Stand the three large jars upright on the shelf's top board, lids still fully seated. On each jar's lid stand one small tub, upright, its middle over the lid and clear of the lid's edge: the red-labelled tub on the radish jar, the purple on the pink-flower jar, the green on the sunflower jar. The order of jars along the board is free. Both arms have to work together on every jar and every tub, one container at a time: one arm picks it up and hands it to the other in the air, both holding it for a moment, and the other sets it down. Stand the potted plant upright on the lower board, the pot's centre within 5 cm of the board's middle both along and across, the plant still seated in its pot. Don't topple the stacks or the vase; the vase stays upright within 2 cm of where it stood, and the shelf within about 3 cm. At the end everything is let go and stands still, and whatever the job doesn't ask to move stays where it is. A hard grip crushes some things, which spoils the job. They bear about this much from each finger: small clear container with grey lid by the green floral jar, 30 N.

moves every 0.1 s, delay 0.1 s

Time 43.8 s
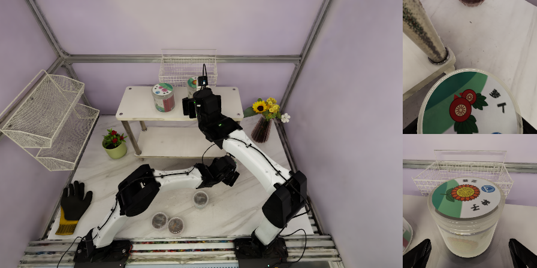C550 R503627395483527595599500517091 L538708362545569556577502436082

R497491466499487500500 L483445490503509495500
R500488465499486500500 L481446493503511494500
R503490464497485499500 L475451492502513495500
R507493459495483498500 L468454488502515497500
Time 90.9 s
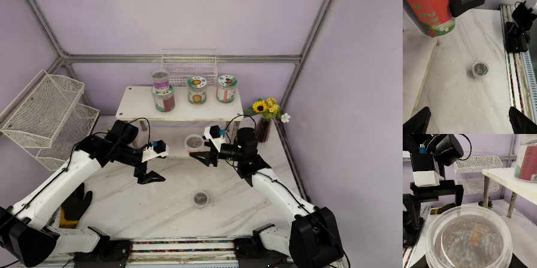C550 R498644351402508521521502598058 L474661335574567505510497401091

R525463523498519500500 L516523498502492499500
R526462522498519500500 L516521500503491499500
R526462521499519500500 L516520500503491498500
R527461521499520500500 L515520500503491498500
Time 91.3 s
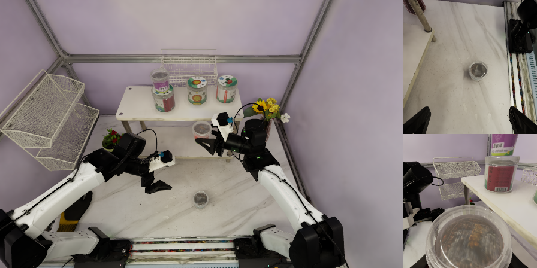C550 R505635359408508538538502592058 L478670331573567509515497401091

R527461521499520500500 L515519501503491498500
R527462521499519500500 L515518501503492498500
R528462521499520500500 L515517500503492498500
R528464523498520500500 L514517500503491498500
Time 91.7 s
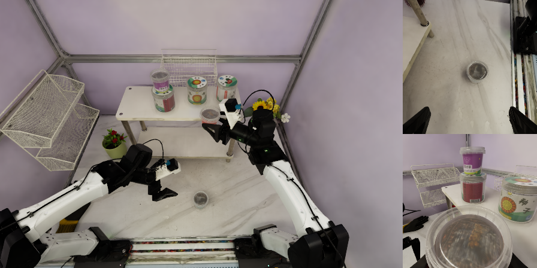C550 R512623366416507554554501584058 L483677329572568513520497402091

R527468523498520500500 L513516500503492498500
R528469525497520500500 L513515501503492497500
R530469524497520500500 L513515502503492497500
R529468523498520500500 L513514501503492497500
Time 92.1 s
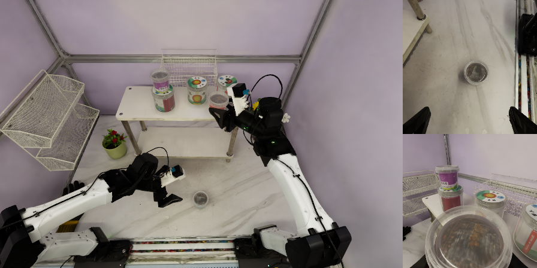C550 R518613373427507568569501573058 L486684327571568516525497403091

R530468523498521500500 L512515500503492498500
R529468523498521500500 L512516501503492498500
R529470522498520500500 L511516501502493498500
R528474527498522500500 L511518501502493499500
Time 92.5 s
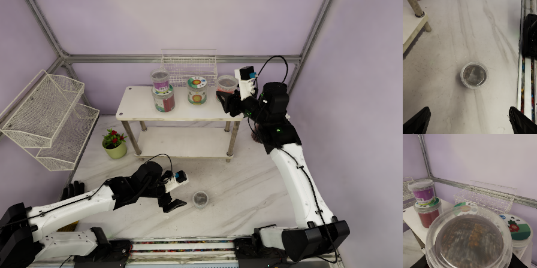C550 R525603382441508580581501559058 L489689325571567521529498404091

R526478532498524500500 L512519501502493499500
R520485527498520500500 L510515501502494499500
R513495530498520501500 L508514502502494499500
R505502531499519501500 L507511503502494498500
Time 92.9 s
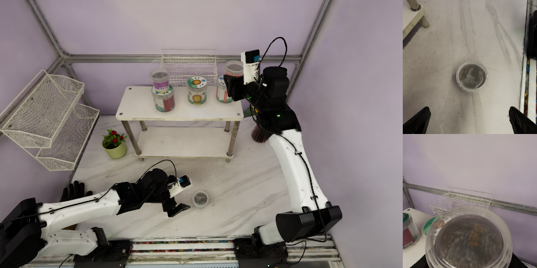C550 R531597392459509591591501541058 L492694323570567524533499406091

R501501534500518501500 L508512501501494498500
R503497524502514501500 L505510501501496499500
R506493518504511501500 L504508502501496499500
R505488512506508502500 L503506502501497499500
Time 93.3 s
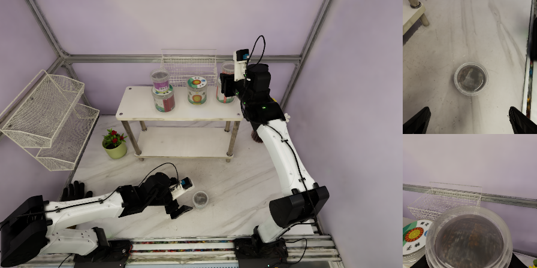C550 R530604403472515595596501528058 L494696323570567526536499407091

R502486511507506502500 L503507501
R499489512506504502500 L502508500
R498490510505503502500 L502508500
R498488508506502502500 L501508500
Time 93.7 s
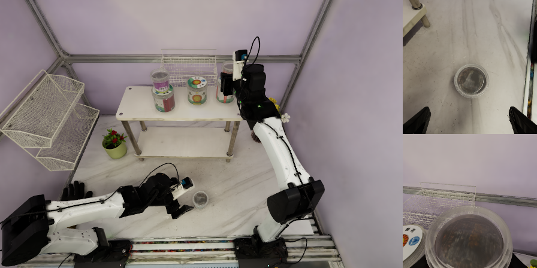C550 R531606408478515596597500522058 L494696323570566527537499407091

R498485506506502502500 L501508500
R498485505506501502500 L501508499
R497487505505501502500 L501507499
R497487505505501502500 L501507499501498500500
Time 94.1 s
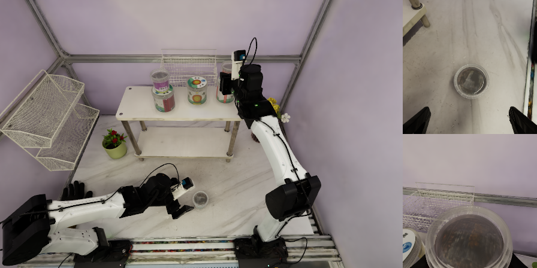C550 R530607410479514597598500521058 L495697323570566527537499407091

R498488503504501502500 L501507500
R498487501504501501500 L500507500
R498487500504501501500 L500505501
R498487499504500501500 L500502501
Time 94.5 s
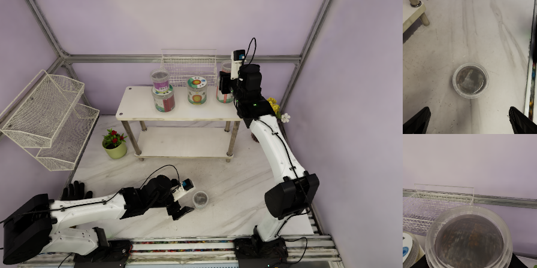C550 R530607412480513597598500520058 L495698323569566528538499408091

R498487499504500501500
R498488499503500501500
R498488499503500501500
R499489498503500501500
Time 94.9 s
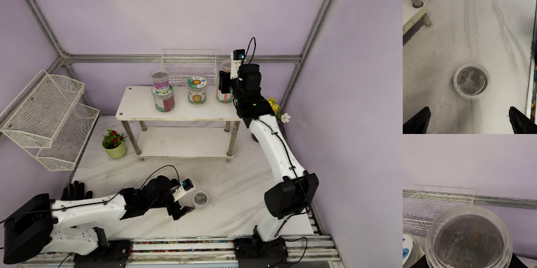C550 R530607412480512597598500520058 L495698323570565529539500408091

R500494498
R501497499
R501498499
hold
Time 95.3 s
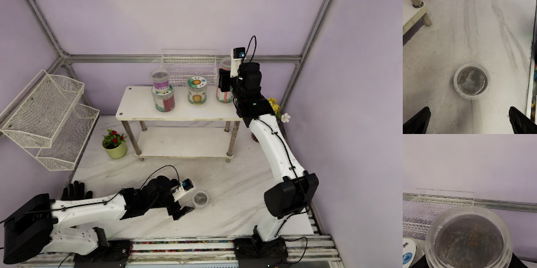C550 R530605412480510597598501520058 L495698323570565529539500408091

hold
R501502499 L511510503
R501504499 L520517505500500501500
R501506499 L523518507
R501509499 L524508510502499498500
R501509498 L526494515504498494500
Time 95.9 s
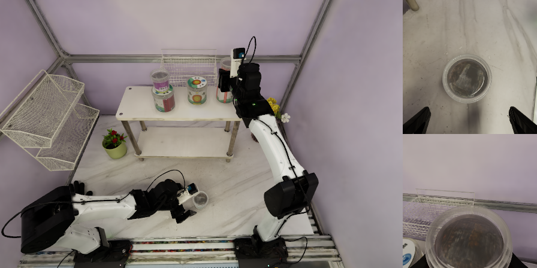C550 R529605412480509598598501520058 L497708322566571526538499407091

R501507497 L527490515504498493500
R502503495 L521489513503499494500
R502501495 L518491510503499495500
R502501494 L516491509503499495500
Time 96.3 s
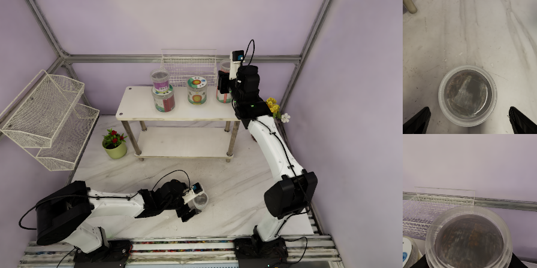C550 R529607413480509598598501520058 L502710324567569527538499408091

R502501494 L516493509502499496500
R502501494 L516493508502500496500
R502501494 L516493509502500496500
R502501495 L516493508502500496500
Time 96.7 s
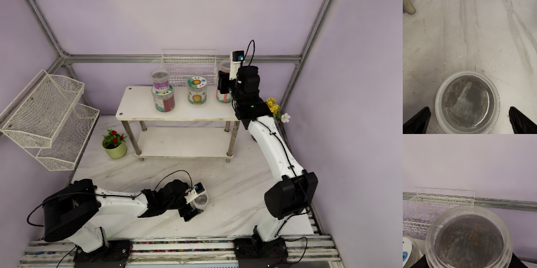C550 R529607412480509598598501520058 L504712325567569528539499408091

R501501497 L514492507502500496500
R501502499 L512490506502500496500
R500502500 L510488506502500496500
R500502500 L510489506502500497500
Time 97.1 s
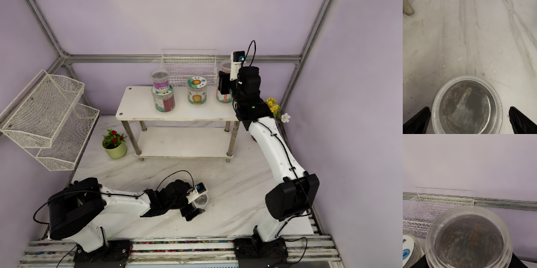C550 R530607412480509598598501520058 L506713326567568528539499408091

L509489505501500497500
L507491504
L503496502
hold
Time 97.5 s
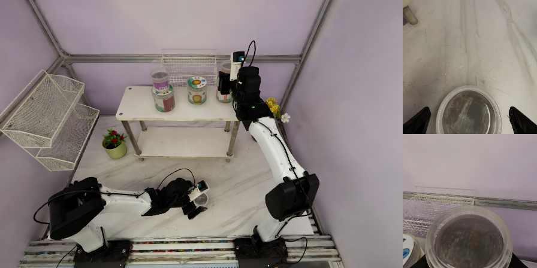C550 R530607412480509598598501520058 L508710327569566529539500408091

hold
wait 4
R500501500500500500520 L499502499500500500495
R500501500500500500520 L499502499500500500495
R500500500500500500512 L499501500500500500495
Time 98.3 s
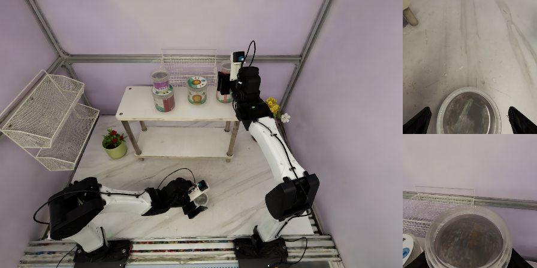C550 R530608412480509598598501520071 L508710327569566529539500408089

L499501500500500500495
L499501500500500500495
L499501499500500500495
L499501499500500500495
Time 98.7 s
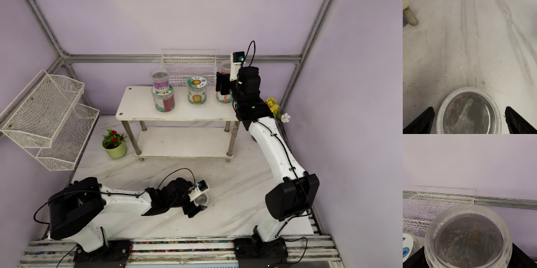C550 R530608412480510597598501520077 L508710327569566529539500408081

L499501499500500500495
L499501500500500500495
L499501499500500500495
L499501499500500501495
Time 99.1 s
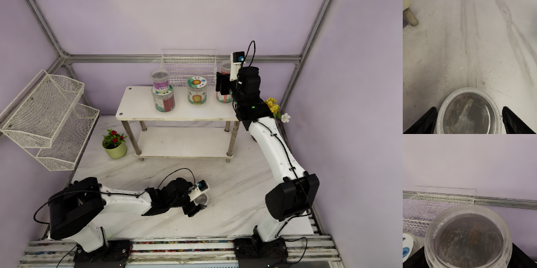C550 R530608412480510597598501520077 L508710327569566529539500408074

L499502499500500501495
L498502500500500501495
L498502500500500501495
L499502499500500501495
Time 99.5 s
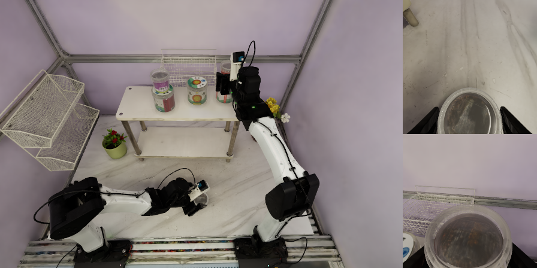C550 R530608412480510597598501520077 L508710328570566529539500408069

L499502499500500501495
R503498485500499500500 L493488498500501501508
R506496471500498500500 L487475496
R508495459500497500500 L482463494
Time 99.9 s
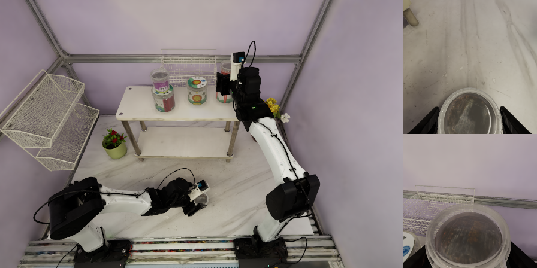C550 R530608410480510597598501520077 L508709327569566529539500408069

R505495455501492500500 L481453499501503499500
R501502458499488500500 L481451505501505499500
R497511463497484499500 L483454507500507500500
R493519472496483498500 L487451508500510500500
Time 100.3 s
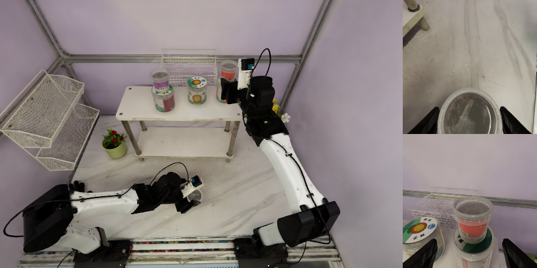C550 R532603394473505596596502527077 L501698328569567529539500408069

R488525476496481498500 L488448507500513499500
R484527479496480498500 L488448506500514498500
R482526480497479498500 L487448505500515498500
R482521480499479498500 L486449503500516498500
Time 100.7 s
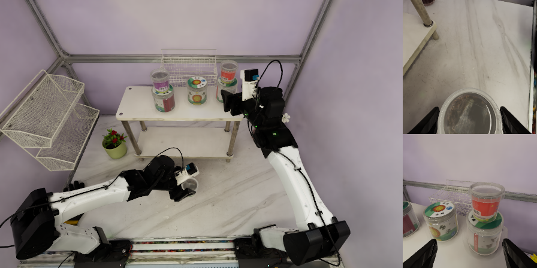C550 R531609384457509590590503543077 L496684334570567523531500405069

R482517480500480498500 L486449502500516498500
R481516480501480498500 L486448501500516498500
R482517480502479498500 L486450500499516499500
R483518480502480498500 L486453500499516499500
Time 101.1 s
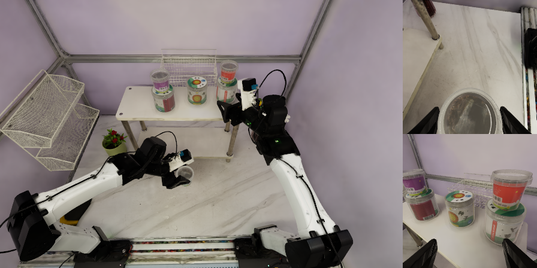C550 R527613378443509582582504557077 L493671338573566518523500403069

R483520480502479498500 L485458500498516500500
R482520479502479498500 L484460498497516500500
R483520478502480499500 L484459497497516500500
R482525475502478499500 L489470492497513499500
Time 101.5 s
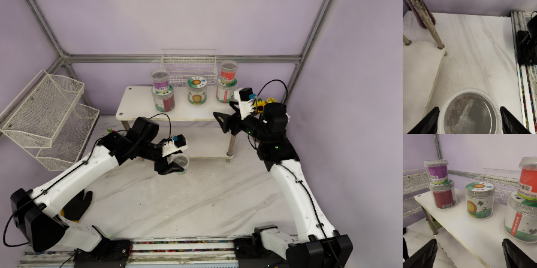C550 R523619371429509570570505571077 L488658343574567511513502401069

R481528472502475499500 L493483487496510499500
R485522479502480499500 L497495484496508499500
R485524478503480499500 L499495488497505498500
R484527475503479499500 L500491492498504497500
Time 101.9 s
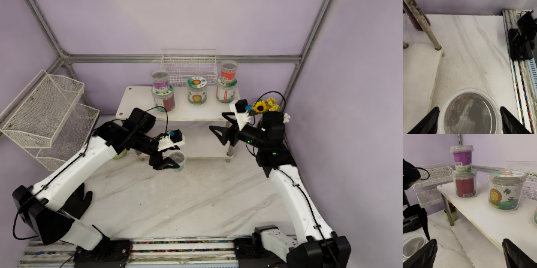C550 R518626364417509555555505583077 L486654343573568505506500400069

R486525478503481499500 L501490493499503496500
R486528477502480499500 L501491495499503497500
R485529475503479499500 L501492498500502497500
R486530478502481499500 L500493499
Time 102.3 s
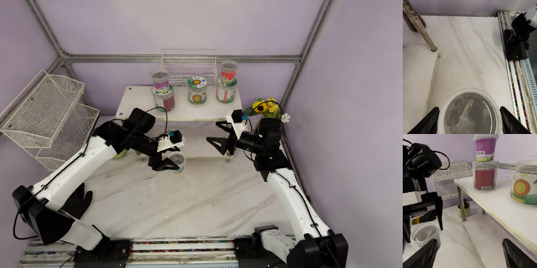C550 R514633357409508540540505591077 L486653341575567501503498400069

R485533476502480499500 L500497500
R484534475502478500500
R484534477501479500500
R481536477501480500500
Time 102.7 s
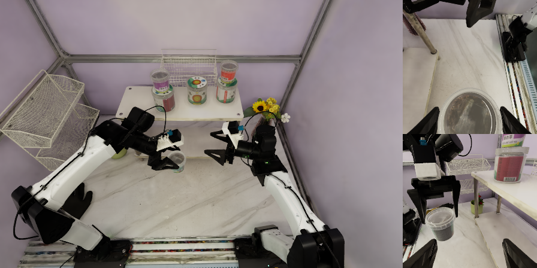C550 R511642350403508524524504597077 L486652341576566500503498400069

R477534477501480500500
R475533477501481500500
R469528483501485500500
R464523487501489500500
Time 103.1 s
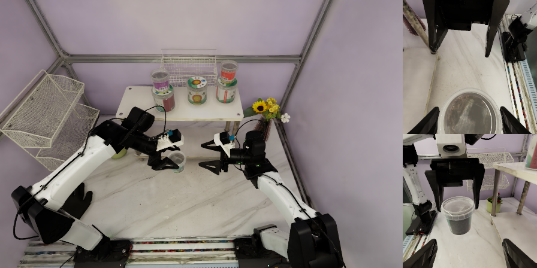C550 R504651344400508506507504600077 L486652341576566500503498400069

R461518491501492500500
R472515498500496499500
R477513503
R480511506
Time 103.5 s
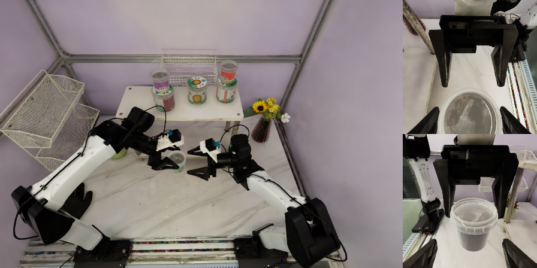C550 R493655339400507496496501600077 L486652341576566500503498400069

R478509505
R480508505
R483505507
R486503507
